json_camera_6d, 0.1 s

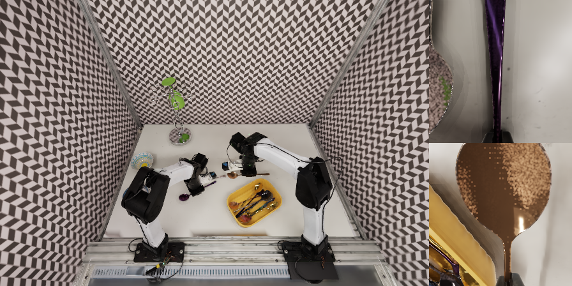R 151 150 868, 3 62 78, -2 -78 62, 4. L -95 243 910, 1 60 80, 49 69 -52, 4. Camera 871, -1 -63 -78
{"right": {"position": [0.151, 0.150, 0.868], "rotation": [-0.999, 0.034, 0.015, -0.018, -0.783, 0.622], "gripper": 0.004}, "left": {"position": [-0.095, 0.243, 0.910], "rotation": [0.870, -0.400, 0.287, 0.492, 0.694, -0.525], "gripper": 0.004}}

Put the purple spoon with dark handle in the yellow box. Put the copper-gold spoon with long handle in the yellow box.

{"right": {"position": [0.165, 0.202, 0.813], "rotation": [-0.960, 0.222, -0.169, -0.279, -0.753, 0.596], "gripper": 0.000}, "left": {"position": [-0.098, 0.246, 0.914], "rotation": [0.866, -0.392, 0.311, 0.500, 0.689, -0.525], "gripper": 0.000}}
